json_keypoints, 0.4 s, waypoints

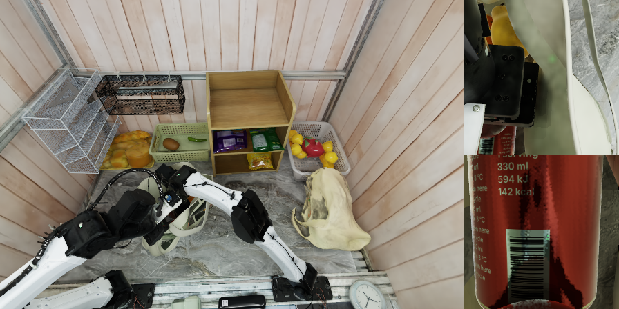R 271 151 76, -4 31 -95, 80 58 15, 82. L 169 131 227, 45 -40 -80, -77 -63 -12, 3. Camera -119 -55 879, 64 -3 -77, -4 -100 0
{"right": {"points": [275.8, 113.8, 190.2, 229.6, 121.5, 68.5, 311.5, 180.3, 83.9]}, "left": {"points": [114.7, 179.6, 322.4, 159.6, 123.8, 225.4, 177.6, 138.5, 228.1]}}

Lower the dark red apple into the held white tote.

{"right": {"points": [276.6, 99.1, 229.2, 232.0, 108.8, 107.3, 309.3, 171.1, 125.7]}, "left": {"points": [113.8, 180.4, 323.8, 156.9, 125.6, 225.6, 172.8, 137.4, 228.0]}}
